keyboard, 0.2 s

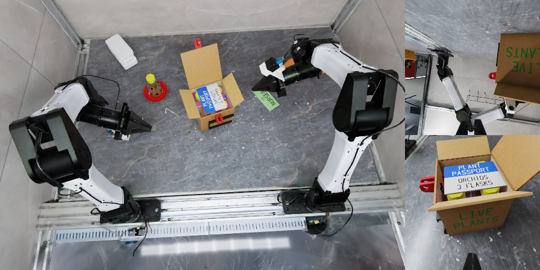R 173 667 408, -89 43 -15, -15 3 99, 0. L -187 655 258, 89 44 -10, 5 13 99, 5. Camera 804, -1 94 34, 100 2 0

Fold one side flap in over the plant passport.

R> a23 f9 s4 k1 l2 L> d9 f2 w5 i9 e6 j2 x5
